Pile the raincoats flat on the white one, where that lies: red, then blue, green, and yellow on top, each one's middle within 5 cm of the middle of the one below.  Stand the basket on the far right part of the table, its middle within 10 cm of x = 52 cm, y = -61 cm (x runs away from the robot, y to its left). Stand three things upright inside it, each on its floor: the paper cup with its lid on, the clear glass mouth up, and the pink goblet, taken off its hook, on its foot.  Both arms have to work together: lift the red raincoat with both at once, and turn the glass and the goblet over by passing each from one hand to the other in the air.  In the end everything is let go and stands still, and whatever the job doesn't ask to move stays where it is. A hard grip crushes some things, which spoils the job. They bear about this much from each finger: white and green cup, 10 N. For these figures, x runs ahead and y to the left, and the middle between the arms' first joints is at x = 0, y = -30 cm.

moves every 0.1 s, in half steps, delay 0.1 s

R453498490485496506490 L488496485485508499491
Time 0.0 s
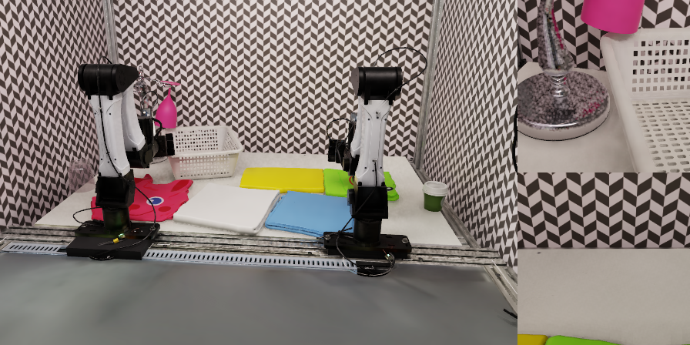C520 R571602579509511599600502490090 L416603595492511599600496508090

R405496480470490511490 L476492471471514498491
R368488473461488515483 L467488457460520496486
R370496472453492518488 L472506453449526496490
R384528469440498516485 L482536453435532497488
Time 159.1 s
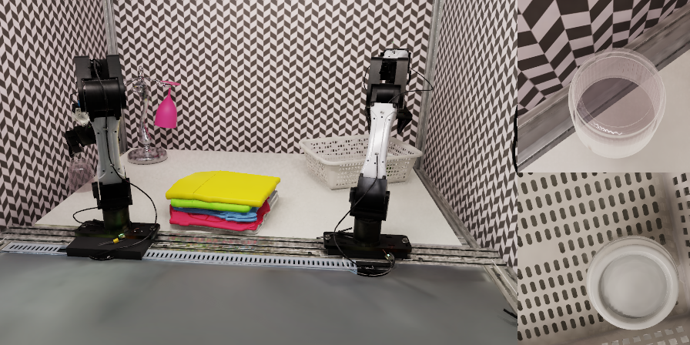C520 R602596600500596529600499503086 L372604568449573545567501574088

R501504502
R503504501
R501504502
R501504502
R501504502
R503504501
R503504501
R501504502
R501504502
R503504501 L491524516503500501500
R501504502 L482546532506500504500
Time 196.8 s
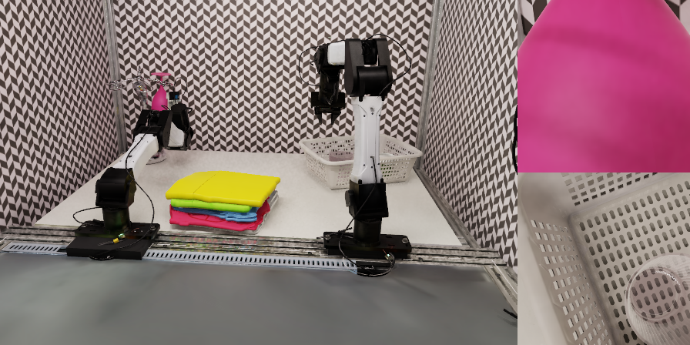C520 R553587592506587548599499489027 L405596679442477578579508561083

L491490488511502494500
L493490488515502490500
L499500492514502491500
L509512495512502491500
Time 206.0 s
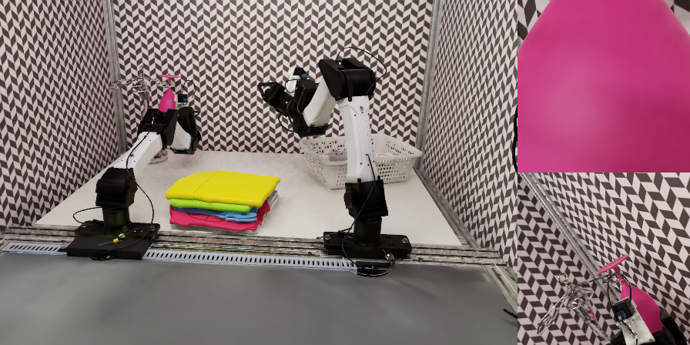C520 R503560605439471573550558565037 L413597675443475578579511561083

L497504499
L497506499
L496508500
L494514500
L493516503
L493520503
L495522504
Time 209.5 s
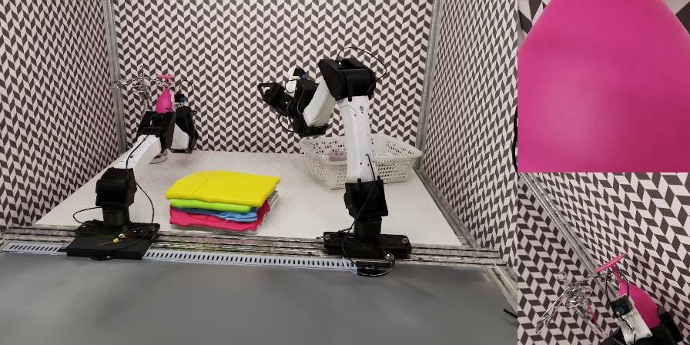C520 R503561605439471574550558564037 L410598677441476577578510562083

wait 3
L496500500
L489500500
L487496499
L483496496
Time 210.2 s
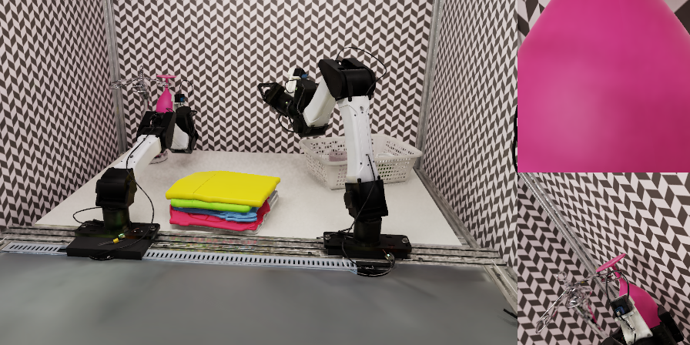C520 R503561605439471574550558564037 L410598678442476578578510562083

L481492490
L482482487504500499500
L485464484509500495500
L485462482511496489500
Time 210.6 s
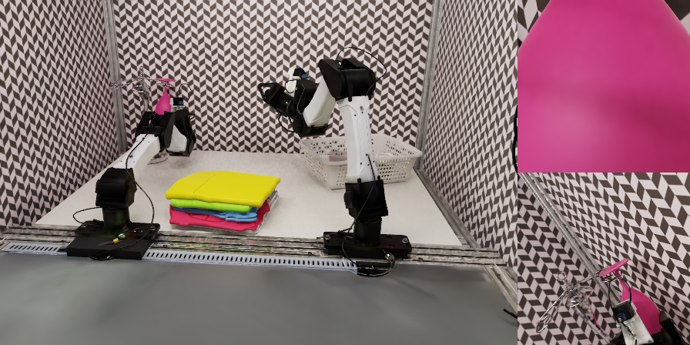C520 R503561605439471574550558564037 L409601677444477580580512559083

L484460480513494484500
L483456479517494478500
L482454475519492476500
L481454473522492473500
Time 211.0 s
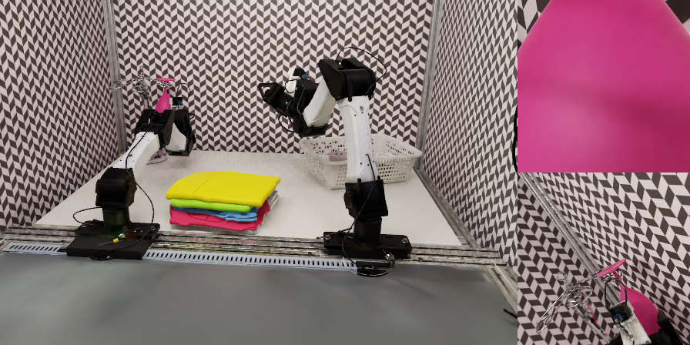C520 R503561605439471574550558564037 L409600676445477580581507558083

L483456472519490476500
L484458474517490478500
L483462479514490482500
L484466480511488485500
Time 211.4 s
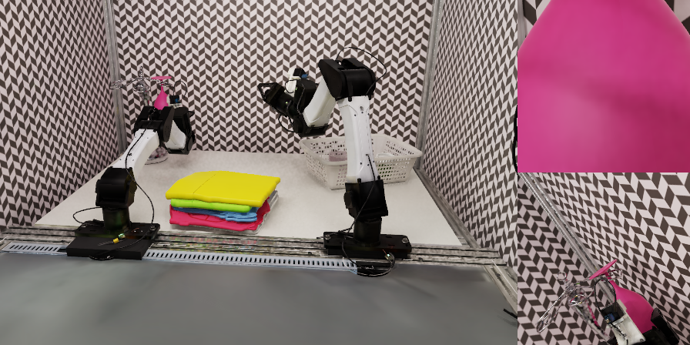C520 R503561605439471574550558564037 L409598675444477579582500558083

L484468480510488488500
L484468480510488488500
L482468481508488488500
L485470482509490490500
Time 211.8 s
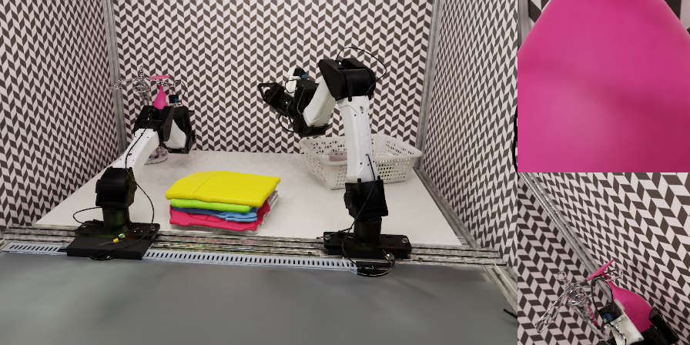C520 R503561605439471574550558564037 L408597674441478578580496559083

L489476489507492495500
L496484495
L502488499
L503490501
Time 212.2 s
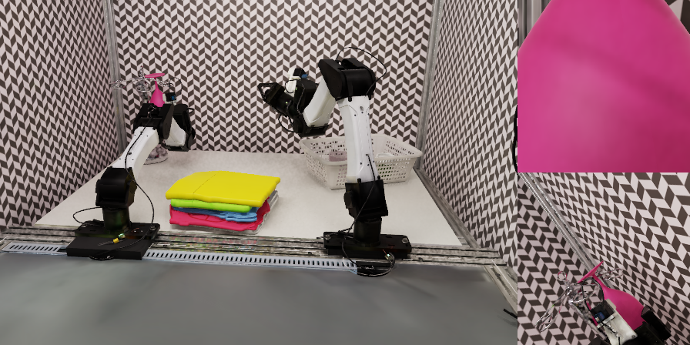C520 R503561605439471574550558564037 L406596673437478575578492563083

L503490501
L503490503
L503490503
L503490503
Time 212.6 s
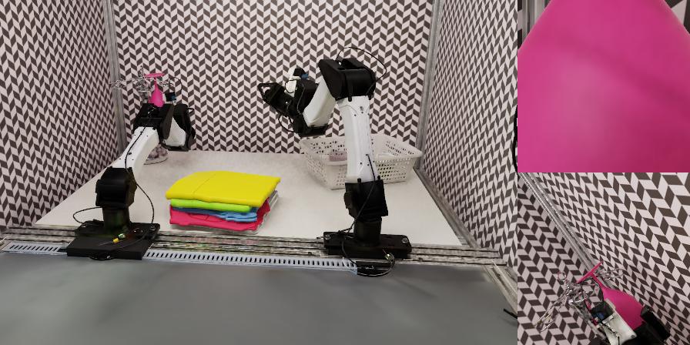C520 R503561605439471574550558564037 L406596672437478574577492563083

L503492503
L503492503
L503492503
L503496503
hold
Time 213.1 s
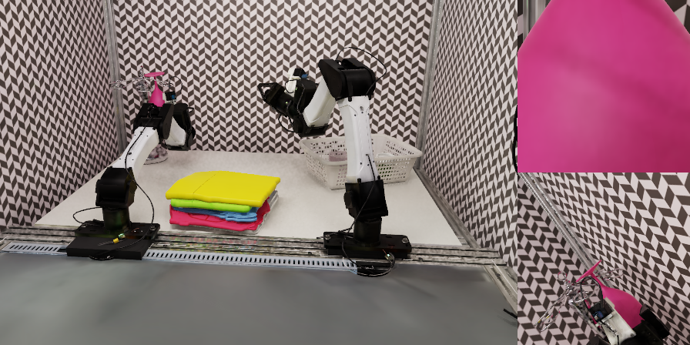C520 R503561605439471574550558564037 L406594672437477574577492563083

hold
hold
hold
L509500496
L516498492
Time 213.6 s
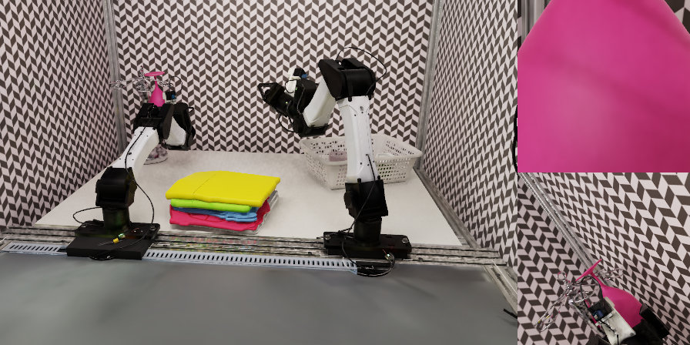C520 R503561605439471574550558564037 L406594673437477574577492563083

L521500488
L528500483
L527500486
L522500485
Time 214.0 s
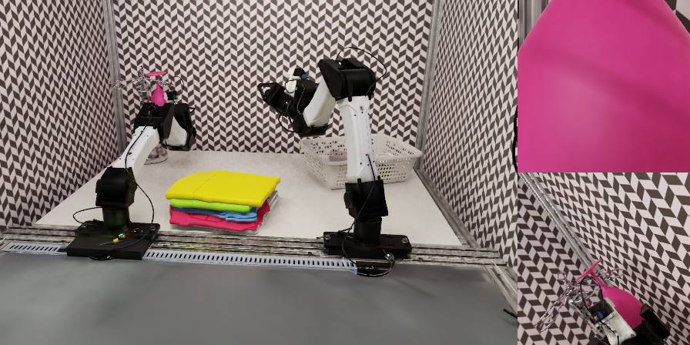C520 R503561605439471574550558564037 L409594672438476575578493562083

L518500485
L515504484
L512504487
L516506485
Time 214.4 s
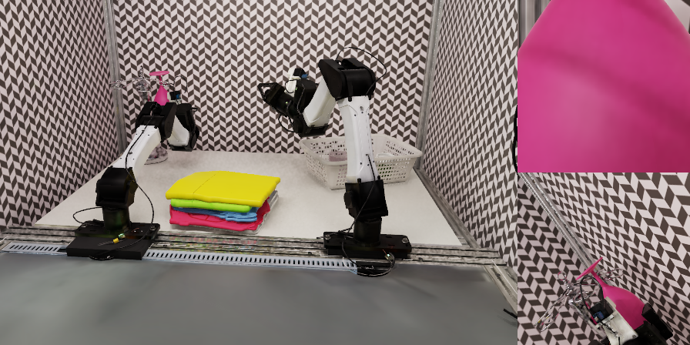C520 R503561605439471574550558564037 L411593671439476575579492561083

L516504485
L512506487
L509504490
L505504492
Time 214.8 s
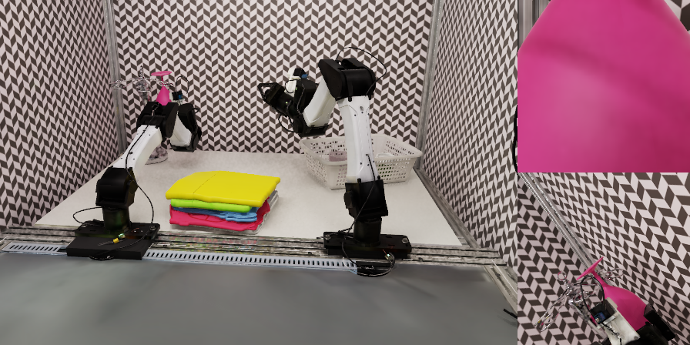C520 R503561605439471574550558564037 L413593670439475575579492561083

L503504490
L501504491
L503504492
L502504495
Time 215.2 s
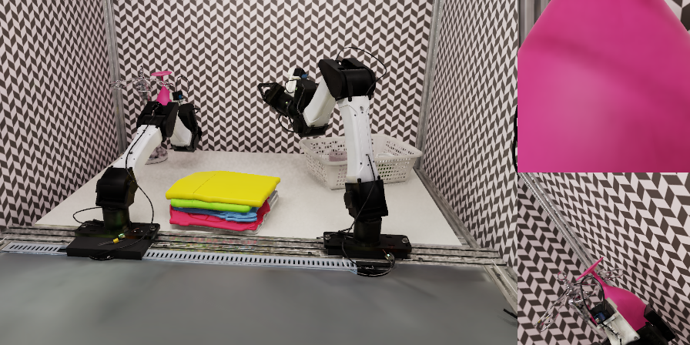C520 R503561605439471574550558564037 L413593670438476575578492562083

L503504497
L501504497
hold
hold
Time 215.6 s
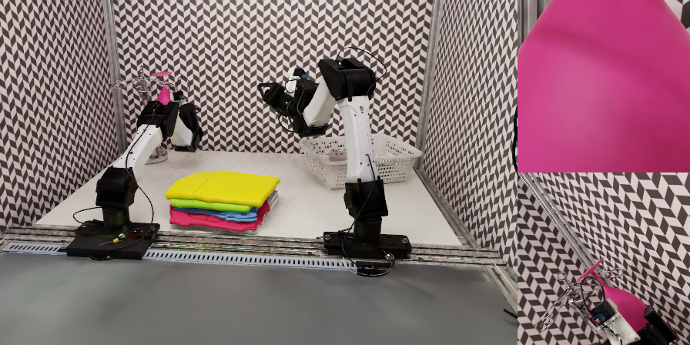C520 R503561605439471574550558564037 L413594669437477575578493563083

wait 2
L511498500
L523500498
L539500500
L551502504
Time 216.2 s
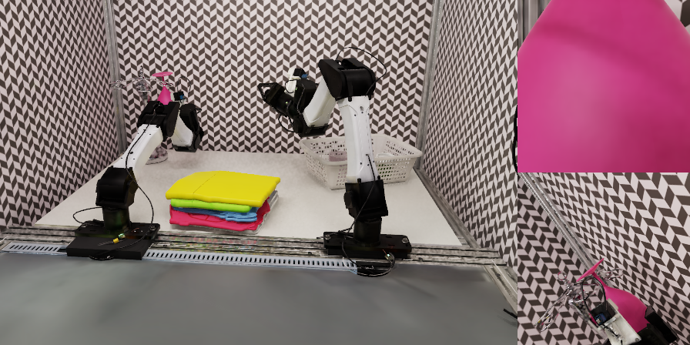C520 R503561605439471574550558564037 L415594668437477574577493563083

L560502516
L565518525
L573550530488500502500
L581582533479500506500
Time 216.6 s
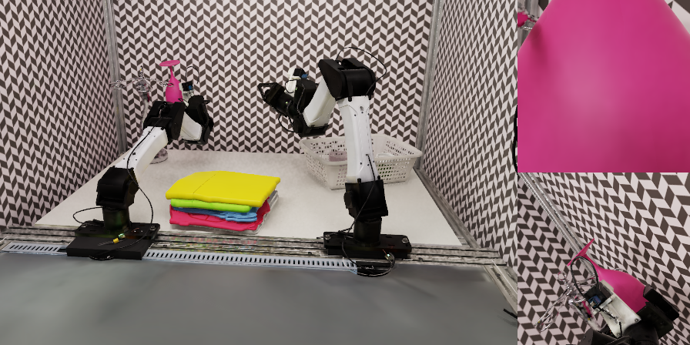C520 R503561605439471574550558564037 L424583669437471572578484561083

L596588521473498508500
L610578508473498508500
L603568491473502502500
L594558484473504497500
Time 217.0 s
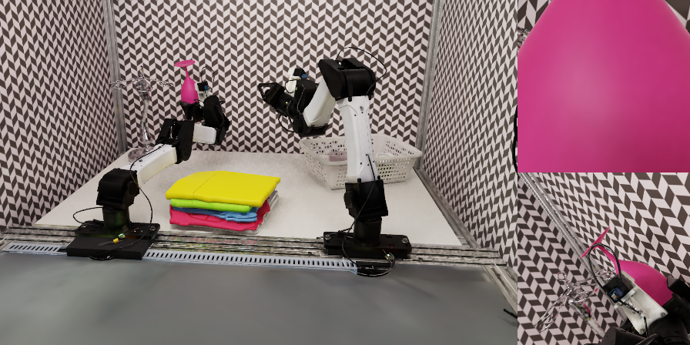C520 R503561605439471574550558564037 L440583670438472573578482560083

L568554476472508487500
L540524465479512474500
L523472453494514457500
L519438450509514445500
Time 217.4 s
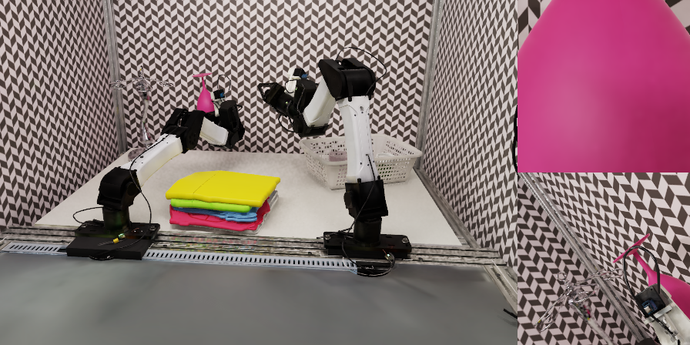C520 R503561605439471574550558564037 L453592664441489580581489558083

L527454451506516442500
L534492453497518446500
L538524454488520451500
L541534455484520453500
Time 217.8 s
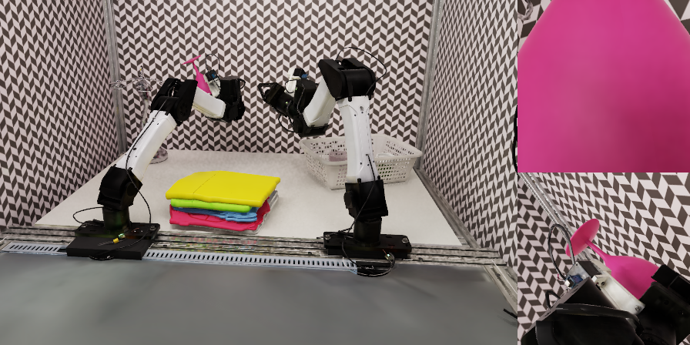C520 R503561605439471574550558564037 L456577654447500585578462549083

L541532455484522453500
L540522453486522452500
L538516449486522452500
L538512449486520452500
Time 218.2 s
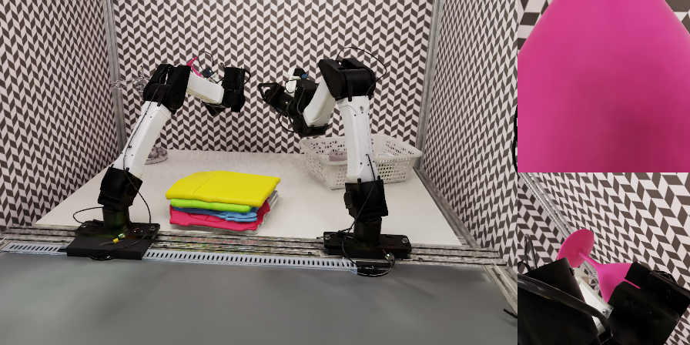C520 R503561605439471574550558564037 L462576648457513589574448543083

L538512447486520452500
L538514447484520453500
L539516445485520454500
L540512446485520454500
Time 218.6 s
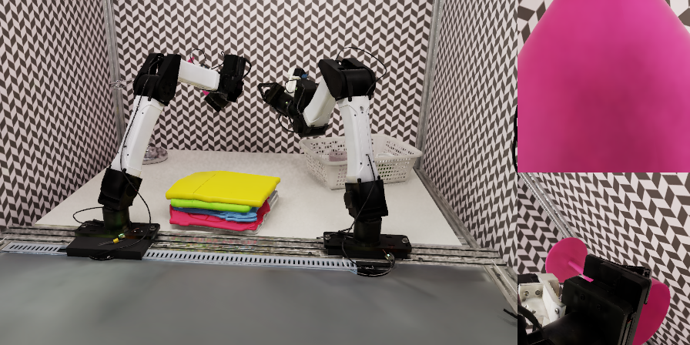C520 R503561605439471574550558564037 L467571639472524593563432537083

L541512444485520454500
L541508446485520454500
L540506446485520454500
L540504446484520453500
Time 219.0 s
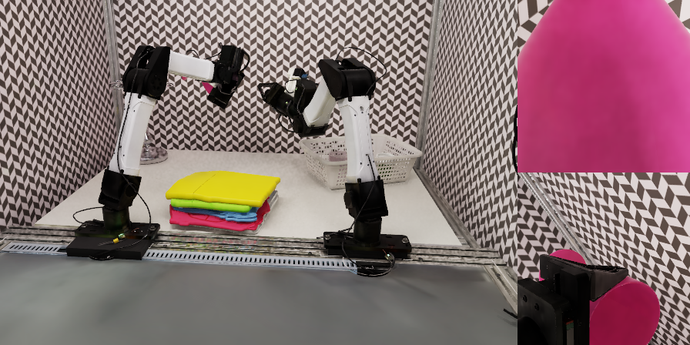C520 R503561605439471574550558564037 L473567629491533594547418533083

L541504446484520453500
L543504445485520454500
L545504444485520454500
L545504444485520454500
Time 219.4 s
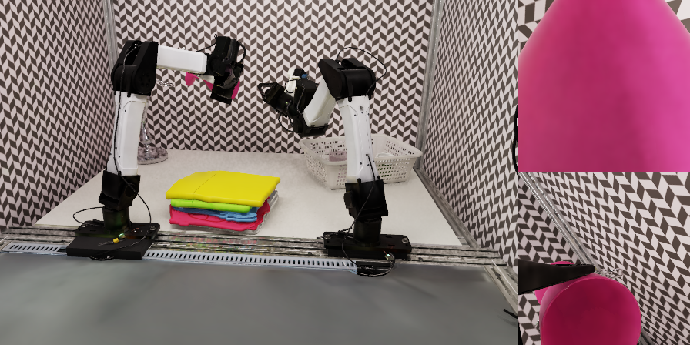C520 R503561605439471574550558564037 L479562620509536593530410532083

L542504452486518458500
L538504458488516462500
L532508471489512470500
L526508479491510476500
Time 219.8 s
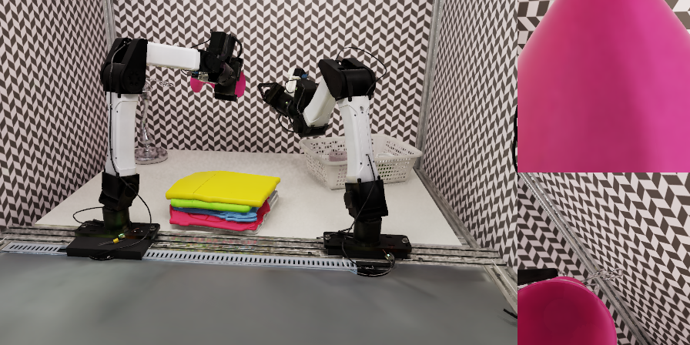C520 R503561605439471574550558564037 L483560612524537590515407534083

L521510492494506483500
L515512499495504491500
L511512502498502494500
L510512503
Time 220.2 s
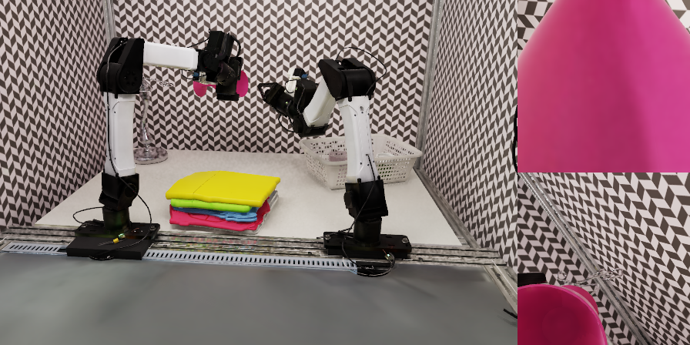C520 R503561605439471574550558564037 L485560610528537588510407536083

L508510503
L508508505
L507508506
L506510504
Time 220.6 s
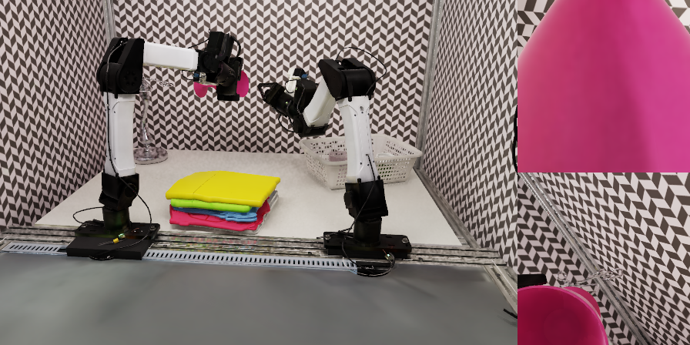C520 R503561605439471574550558564037 L485560610529537588509407536083

L504510505
L504512505
L503512503
L503514503
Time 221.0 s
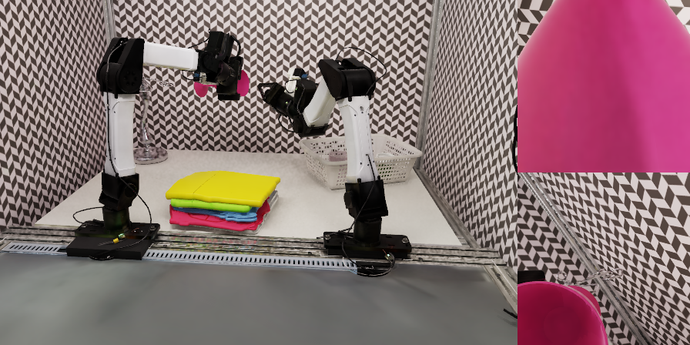C520 R503561605439471574550558564037 L485559610529536589508407535083

L503512503
L501510502
L501504502
hold
